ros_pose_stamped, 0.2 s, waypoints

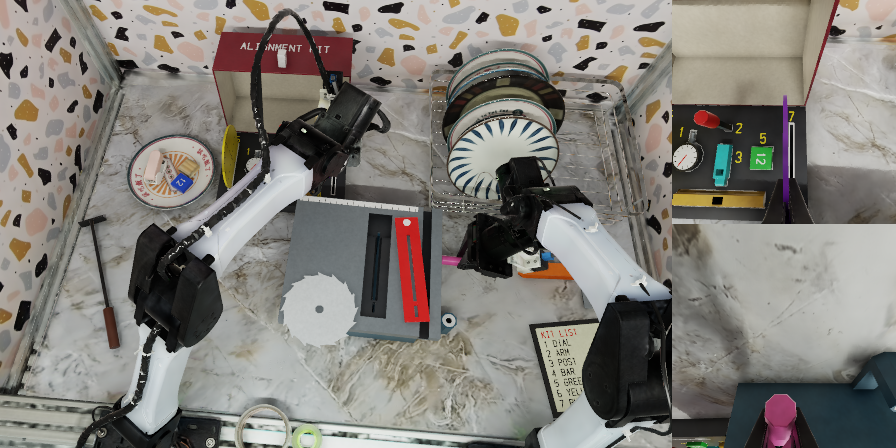R 330 -194 69, 1 34 -94, -100 3 1, 15. L 501 64 170, 67 4 -74, 5 -100 -1, 3. Camera -7 22 887, 43 2 -90, 8 -100 1
right_pose: {position: {x: 0.3303, y: -0.1942, z: 0.0692}, orientation: {x: -0.685, y: 0.708, z: 0.120, w: 0.120}}
right_gripper: {position: 0.0151}
left_pose: {position: {x: 0.5009, y: 0.0639, z: 0.1697}, orientation: {x: -0.933, y: -0.022, z: -0.358, w: 0.016}}
left_gripper: {position: 0.0030}

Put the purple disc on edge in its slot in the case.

right_pose: {position: {x: 0.3304, y: -0.1866, z: 0.0700}, orientation: {x: -0.686, y: 0.703, z: 0.132, w: 0.130}}
right_gripper: {position: 0.0000}
left_pose: {position: {x: 0.5007, y: 0.0554, z: 0.1575}, orientation: {x: -0.937, y: -0.014, z: -0.349, w: 0.000}}
left_gripper: {position: 0.0000}
